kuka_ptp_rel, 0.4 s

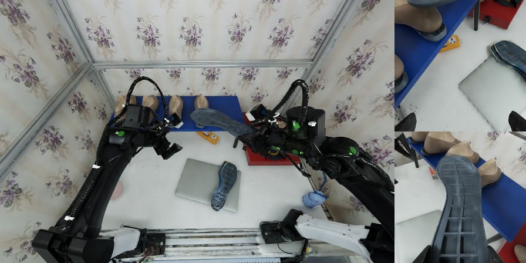R joints 34 63 82 -48 -2 -12, 253 -112 379, 69 54 -48, 68 -72 17, 54. L joints -14 78 82 -56 29 39, 309 142 291, 43 -60 -68, -86 -49 -11, 94. Camera -74 83 789, 64 -6 -76, -8 -100 1

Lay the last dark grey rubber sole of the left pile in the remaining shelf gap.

R: PTP_REL {A1 3.55, A2 11.09, A3 -2.86, A4 12.82, A5 20.67, A6 17.25}
R: GRIP(13.0)
L: PTP_REL {A1 3.96, A2 -12.49, A3 -15.47, A4 8.39, A5 -7.99, A6 -15.10}
L: GRIP(94.4)
